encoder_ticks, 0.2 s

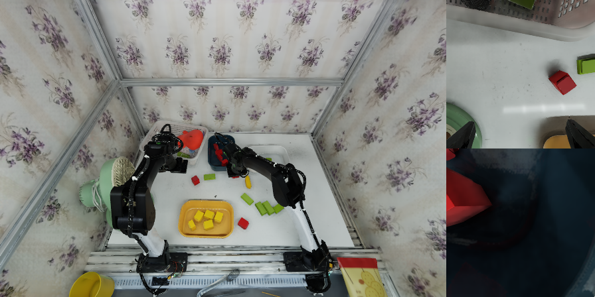R joints 34 139 113 -53 7 24, 426 -17 15, 25 4 -97, 18 -98 0, 42. L joints -3 99 83 -60 1 1, 369 287 141, 26 -1 -97, -5 -100 0, 89. Camera -123 64 889, 64 -1 -77, -1 -100 1
2437,3626,3333,1449,2127,2326,42,2011,3171,2992,1368,2057,2057,89

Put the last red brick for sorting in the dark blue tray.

2438,3618,3346,1432,2128,2327,0,2011,3171,2992,1368,2057,2057,89
